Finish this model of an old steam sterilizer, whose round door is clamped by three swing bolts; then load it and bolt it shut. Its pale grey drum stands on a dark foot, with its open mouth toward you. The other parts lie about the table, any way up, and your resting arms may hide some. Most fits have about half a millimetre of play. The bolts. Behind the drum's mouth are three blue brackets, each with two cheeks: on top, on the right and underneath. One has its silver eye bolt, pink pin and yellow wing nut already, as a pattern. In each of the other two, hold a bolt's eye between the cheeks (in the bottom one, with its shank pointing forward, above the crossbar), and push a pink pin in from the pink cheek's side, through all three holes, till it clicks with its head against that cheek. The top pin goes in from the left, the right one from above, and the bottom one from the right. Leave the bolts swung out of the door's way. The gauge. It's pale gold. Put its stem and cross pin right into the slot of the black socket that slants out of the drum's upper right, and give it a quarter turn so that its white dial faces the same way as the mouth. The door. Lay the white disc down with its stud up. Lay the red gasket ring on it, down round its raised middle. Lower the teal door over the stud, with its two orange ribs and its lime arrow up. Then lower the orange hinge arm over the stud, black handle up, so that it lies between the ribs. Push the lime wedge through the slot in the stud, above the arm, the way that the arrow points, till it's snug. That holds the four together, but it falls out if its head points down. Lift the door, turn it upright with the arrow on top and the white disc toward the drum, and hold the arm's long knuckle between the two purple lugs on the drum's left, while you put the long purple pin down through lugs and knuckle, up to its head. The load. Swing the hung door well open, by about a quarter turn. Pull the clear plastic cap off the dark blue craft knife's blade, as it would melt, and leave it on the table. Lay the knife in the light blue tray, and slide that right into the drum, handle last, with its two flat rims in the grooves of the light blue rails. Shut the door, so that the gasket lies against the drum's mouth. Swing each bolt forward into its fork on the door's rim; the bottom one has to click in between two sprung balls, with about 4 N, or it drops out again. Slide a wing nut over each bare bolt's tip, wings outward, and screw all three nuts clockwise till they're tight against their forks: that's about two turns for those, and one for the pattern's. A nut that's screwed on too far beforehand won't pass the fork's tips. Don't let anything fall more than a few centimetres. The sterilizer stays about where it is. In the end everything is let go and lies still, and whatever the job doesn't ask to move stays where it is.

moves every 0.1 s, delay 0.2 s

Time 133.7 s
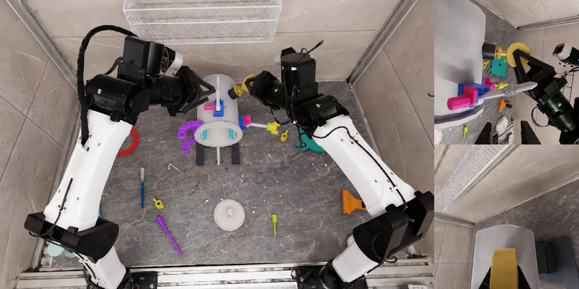C563 R520637369450549571571571500018 L494620346572557540559420510024

R504500493497499500490
R504499493
R504500493
R504500493
R503498494
R503498494
R503498494
R503498494
R503498494
R503498494
R503498494
R503498494
R501500496
R499501498499500500490
R498502500
R497502500
R496504500
R495505500
R494506500
R494507500
R494507500
R494507500
R494507500
R494507500
R494506500
R495506500
R496505500
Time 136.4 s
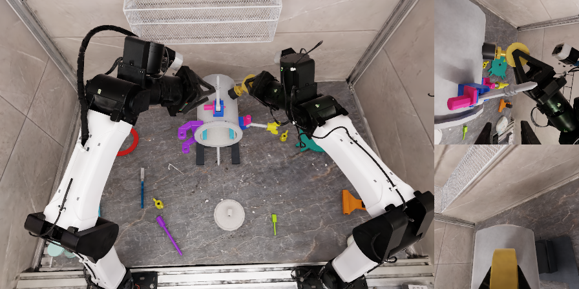C563 R519637369451550571570571499018 L494620346572557540559420510024

R497504500
R497503500
R497503500
R498503500
R498503500
R498503500
R498503500
R498503500
R498503500
R498503500
R503509498495504498490
R508514496490508497490
R508514496490508497490
R508514495487510497490
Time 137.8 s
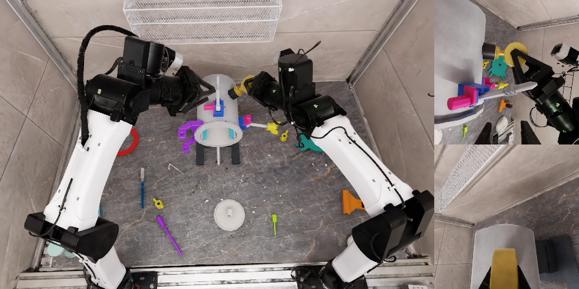C563 R519638369452550572571571498018 L494620346572557540559420510024

R509515493483513497490
R509515492480516497490
R510515491479517497490
R509513491480517498490
